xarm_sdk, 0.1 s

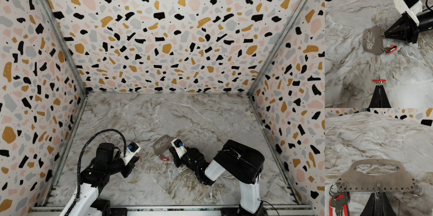R 308 1 22, 69 62 -37, 67 -74 1, 12. L 214 172 112, 50 -64 -58, -78 -63 2, 2. Camera -115 75 875, 64 -2 -77, -1 -100 2
right.set_servo_cartesian([307.8, 0.6, 21.8, 178.5, -68.2, 43.6])
right.set_gripper_position(104)
left.set_servo_cartesian([214.5, 172.0, 112.0, 178.0, -54.3, -49.2])
left.set_gripper_position(17)

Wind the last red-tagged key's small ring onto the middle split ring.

right.set_servo_cartesian([307.7, 0.2, 19.6, 179.8, -67.9, 42.6])
right.set_gripper_position(94)
left.set_servo_cartesian([214.3, 172.0, 111.8, 177.9, -54.2, -49.2])
left.set_gripper_position(0)
